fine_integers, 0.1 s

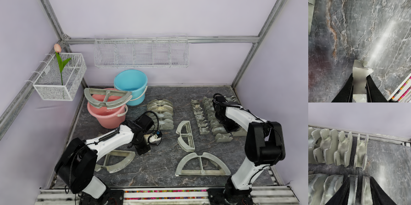R 330 -397 91, 7 -64 -77, -99 -15 4, 41. L 219 107 63, 6 -18 -98, -90 -43 2, 25. Camera -122 62 864, 64 -1 -77, -1 -100 0
32957,-39728,9061,19664,-16640,6803,4098,21856,10693,6273,25495,-16115,2274,2471

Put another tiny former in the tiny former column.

32434,-36942,9018,22767,-15558,5314,5216,22014,8128,8874,24768,-14601,2435,0
